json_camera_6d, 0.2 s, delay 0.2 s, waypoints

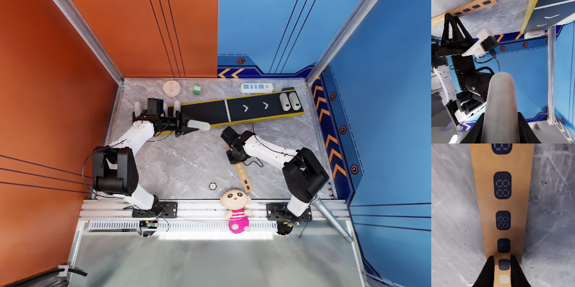R 106 80 867, -1 36 93, 95 -30 12, 18. L -85 -80 752, 98 3 19, -1 -98 22, 34. Camera 853, 0 -36 -93
{"right": {"position": [0.106, 0.080, 0.867], "rotation": [-0.326, -0.884, 0.335, 0.945, -0.303, 0.122], "gripper": 0.018}, "left": {"position": [-0.085, -0.080, 0.752], "rotation": [-0.191, 0.218, 0.957, -0.010, -0.975, 0.220], "gripper": 0.034}}

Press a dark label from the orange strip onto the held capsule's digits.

{"right": {"position": [0.108, 0.085, 0.870], "rotation": [-0.334, -0.873, 0.355, 0.943, -0.310, 0.123], "gripper": 0.012}, "left": {"position": [-0.085, -0.080, 0.752], "rotation": [-0.189, 0.216, 0.958, -0.006, -0.976, 0.219], "gripper": 0.015}}
